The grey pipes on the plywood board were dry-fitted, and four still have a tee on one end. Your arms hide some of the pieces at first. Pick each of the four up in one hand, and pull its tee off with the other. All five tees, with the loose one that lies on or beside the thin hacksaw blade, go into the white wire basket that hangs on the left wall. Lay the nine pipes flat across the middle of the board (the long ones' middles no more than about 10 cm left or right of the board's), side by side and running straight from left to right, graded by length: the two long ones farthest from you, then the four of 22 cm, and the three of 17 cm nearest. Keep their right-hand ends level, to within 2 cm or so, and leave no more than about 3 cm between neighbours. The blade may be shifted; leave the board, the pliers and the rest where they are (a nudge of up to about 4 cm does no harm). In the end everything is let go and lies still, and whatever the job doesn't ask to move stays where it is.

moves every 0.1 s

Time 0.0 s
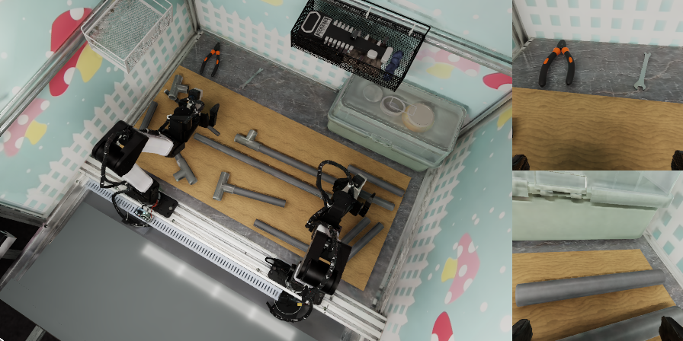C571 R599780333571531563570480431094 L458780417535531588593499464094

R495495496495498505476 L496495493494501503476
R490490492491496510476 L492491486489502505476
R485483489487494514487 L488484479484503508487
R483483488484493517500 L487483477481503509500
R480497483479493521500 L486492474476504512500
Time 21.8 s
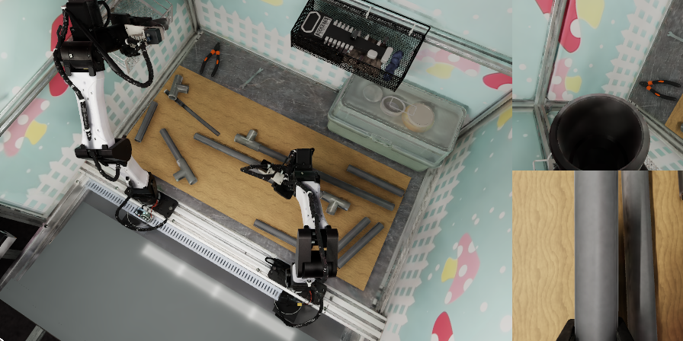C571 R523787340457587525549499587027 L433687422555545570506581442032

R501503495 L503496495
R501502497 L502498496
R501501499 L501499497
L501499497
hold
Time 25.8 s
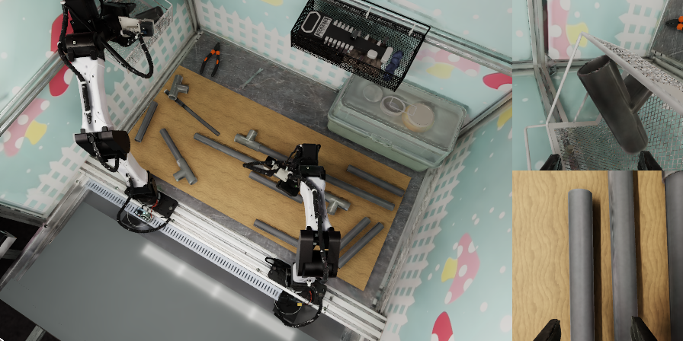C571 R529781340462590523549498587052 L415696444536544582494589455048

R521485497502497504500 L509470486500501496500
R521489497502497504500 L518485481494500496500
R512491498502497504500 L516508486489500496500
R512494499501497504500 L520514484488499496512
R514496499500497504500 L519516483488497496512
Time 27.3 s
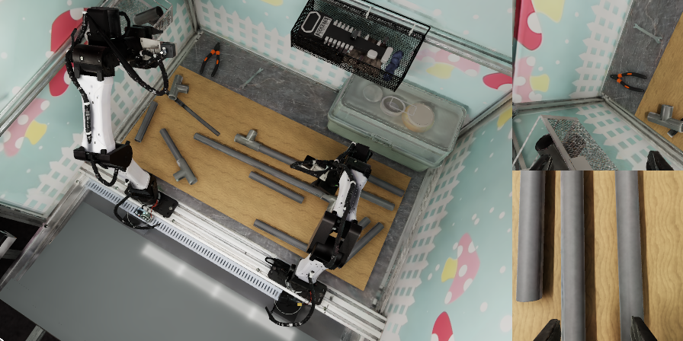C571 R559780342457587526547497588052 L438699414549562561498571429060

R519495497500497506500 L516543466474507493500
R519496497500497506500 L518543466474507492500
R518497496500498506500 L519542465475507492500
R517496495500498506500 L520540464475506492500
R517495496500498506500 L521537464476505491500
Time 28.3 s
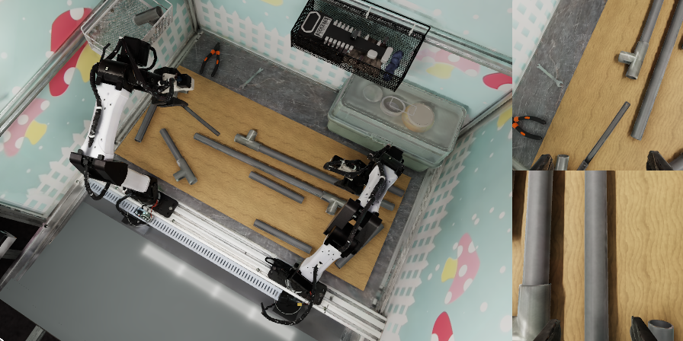C571 R580781343453584527545497589052 L452726391566573517495527404060

R508498495499498506500 L520517480486498491500
R502497495499499506500 L514511487490498493500
R498499495499499506500 L512509490491498495500
R496501495499500506500 L510510490491499496500
R497502496499500505500 L510512488491499496500
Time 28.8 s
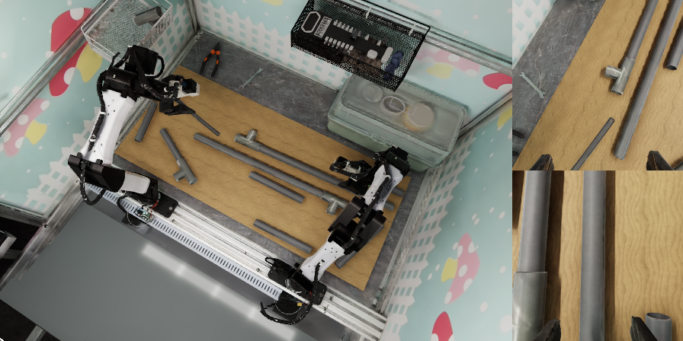C571 R582782342452584526543497590052 L457729387570570512498520402060

R498502496499501505500 L509512488491499496500
R498502497499501505500 L508510489492500496500
R498503497499501505500 L508509490492500497500
R498504497499501505500 L508509490492500497500
R499503498500501505500 L508510489492500497500
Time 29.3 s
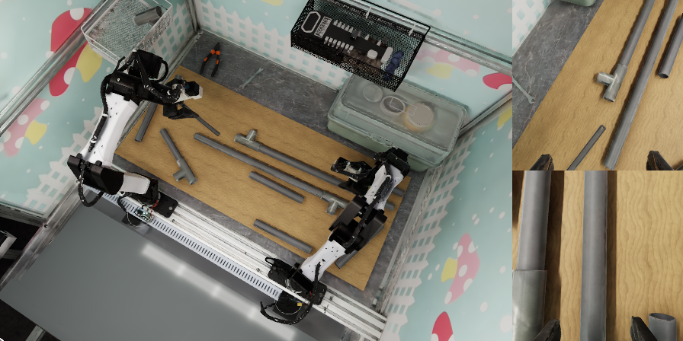C571 R583784342451583525543498590052 L459731384573568509498515401060

R498502498500501504500 L505509491493500498500
R498501498500501504500 L503506493495500498500
R497500498500501504500 L502505494495500499500
R497500497500501504500 L502506494495500499500
R496500497500501504500 L502506494495500500500
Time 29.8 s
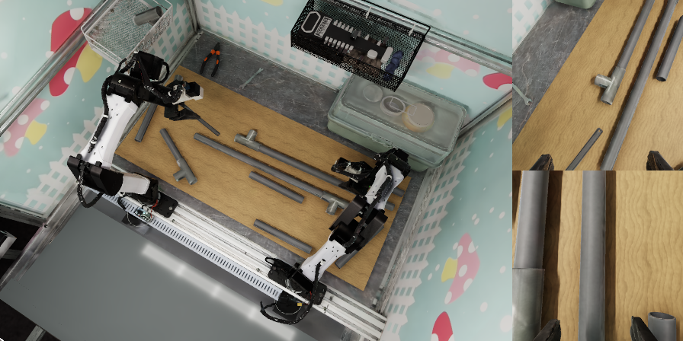C571 R583784342451583525543498590052 L460732384573567508499514401060

R496500497499501504500 L502506494495500500500
R496500497499501504500 L501505495496500500500
R497500497499500503500 L500504496
R497500497499500503500 L500502497
R497500497
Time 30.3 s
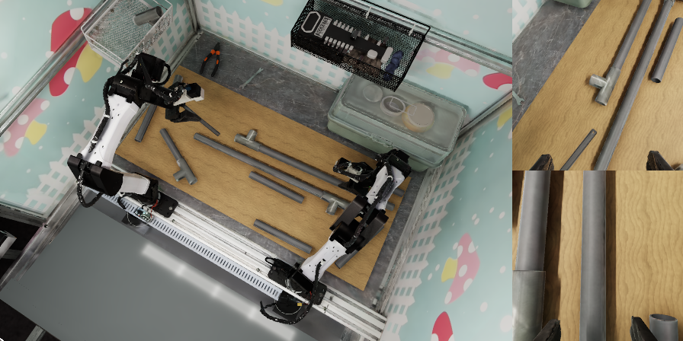C571 R583784342449582526544499590052 L460733383574567506499510400060

R498500498
R498500499
hold
hold
hold
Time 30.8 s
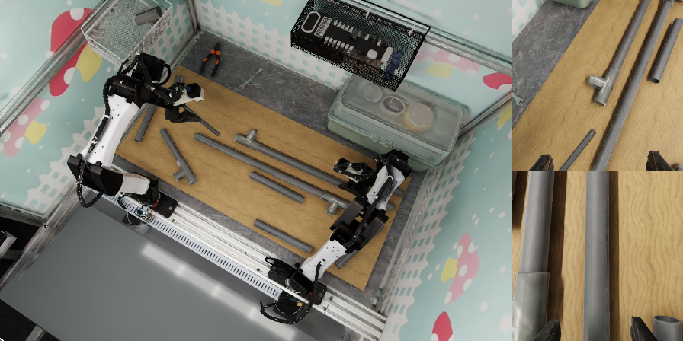C571 R582784342448581526544500590052 L460733382574567506499509400060

hold
hold
R500509500
R500519500
R501528501
R503532504
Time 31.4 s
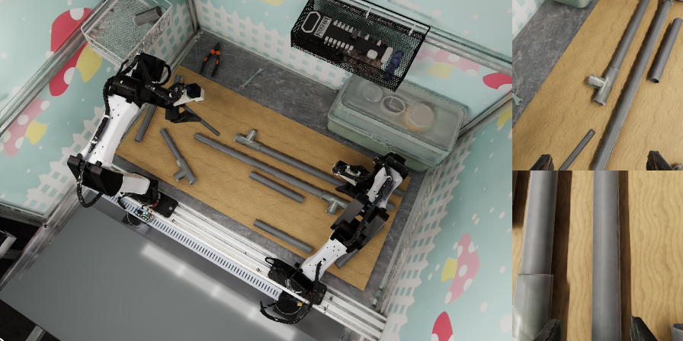C571 R581790340446581523544504590052 L460733382573568506499509400060

R505529507502500497500
R506525508503500497500
R507519508503500496500
R506515507503500497500
R505509506503500497460
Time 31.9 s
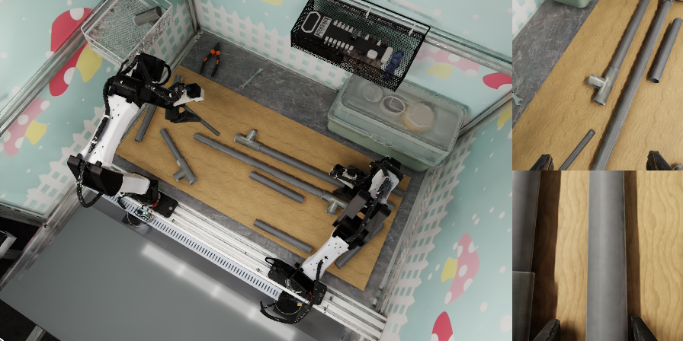C571 R581798340446581523544504590052 L460733382573568506499509400060

R505505506502500497460
R503503505502500497466
R503502503501500498474
R503502503501500498474
R503502503501500498474
R503487504502500497490
R505472505502500497490
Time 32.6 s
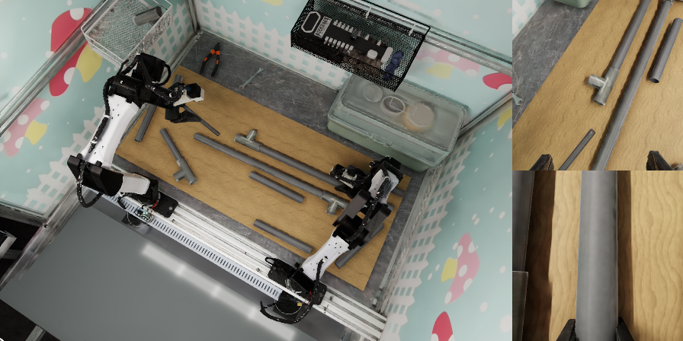C571 R582799341446581524544502590027 L460733382573568506499509400060

R505467505503501496490
R504454504503501497490 L501499498501504498500
R501444502503501498490 L502499495502508496500
R498434500505501499490 L504498491502512494500
R494429498506501500490 L505499489502515493500
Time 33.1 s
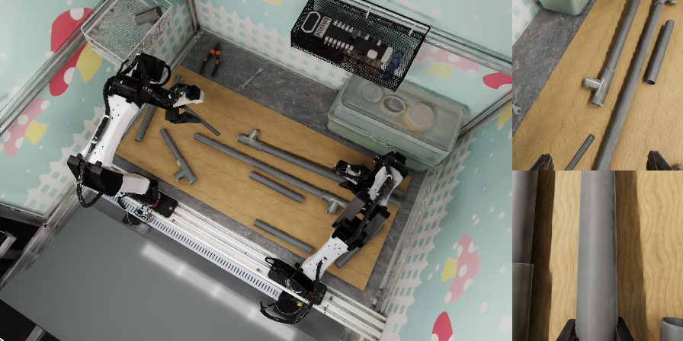C571 R584790342450583525543499590027 L461732380576565502492512401060

R486435493512501501490 L505500489501517492500
R481443489517502503490 L505501490501517492500
R476455485523502504490 L505500490500517492500
R474464489529502505490 L505498489501517491500
R475469495534501504490 L505496489502517490500
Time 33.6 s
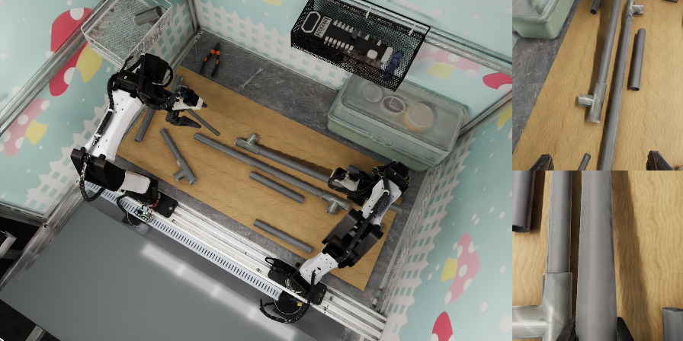C571 R578780334451579537547488588027 L463733376580559487473515405060

R477469500537500503490 L505495489502517490500
R480468504538500501490 L505495489501516491500
R483466507537500501490 L504496490501514491500
R486463510535500502490 L503497490500512492500
R488461512533499504490 L505499491499509494500
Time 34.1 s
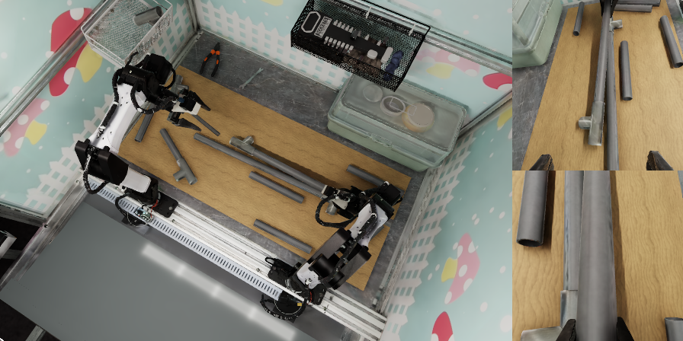C571 R572781328454569556547465581027 L465732373582552475459521411060

R489461512530499505490 L507500493499506496500
R488462510527498505490 L508502495498504497500
R487463509526498505490 L509504495498504497500
R487462508525498506490 L509505496498503497500
R487462507525498506490 L508506497497502498500
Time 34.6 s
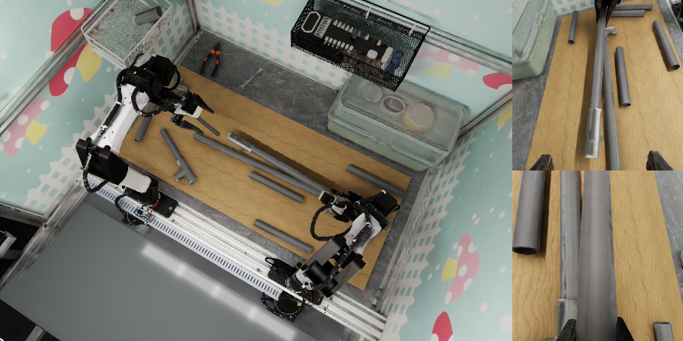C571 R570780327456561566547453575027 L467732371582550471454524414060

R489462509522498506490 L506505498497501498500
R491463510519498506490 L504503499497500499500
R492464510517498507490 L502502499496500499500
R492465509516498507490 L501502499496500499500
R491466508515498508490 L501502499496500499500
